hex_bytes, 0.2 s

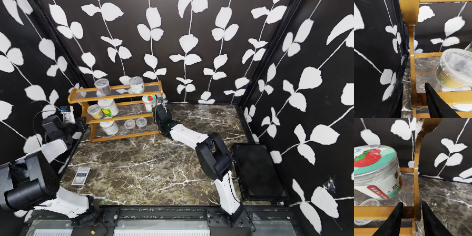R -85 621 566, -15 39 91, 99 -2 17, 38. L -545 616 496, -13 37 92, 99 1 14, 42. Camera 797, 1 77 64, 100 -1 0

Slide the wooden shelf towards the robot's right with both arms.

8008008008008008009867FC7F97FD8008008008D4
